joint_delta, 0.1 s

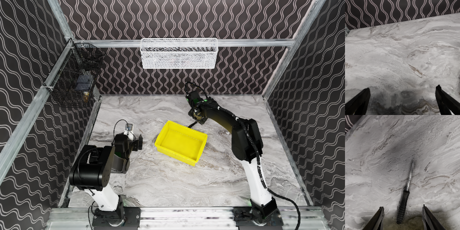R joints 30 133 114 -47 19 65, 501 -85 83, 48 -9 -87, -58 -78 -24, 53. L joints -3 96 20 51 -1 6, 384 286 67, 90 -3 -43, -8 -99 -10, 93. Camera -135 65 910, 62 0 -79, 0 -100 0

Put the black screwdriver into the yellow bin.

R503547561438480524499
